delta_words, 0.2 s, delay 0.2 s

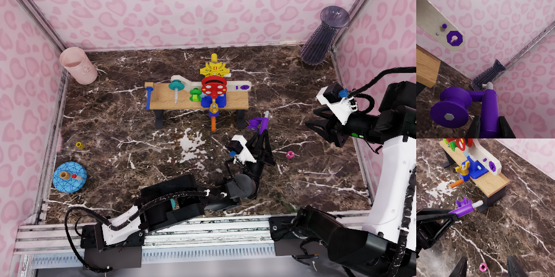R 280 598 276, -60 64 47, 61 0 79, 41. L 163 701 273, 27 -16 95, 65 -70 -30, 18. Camera 879, 0 94 34, 100 0 0

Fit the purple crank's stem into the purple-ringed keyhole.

R down 1 away 1 tipaway 0 close 1 L left 19 away 25 tipnear 7 ccw 5 tipright 21 close 15
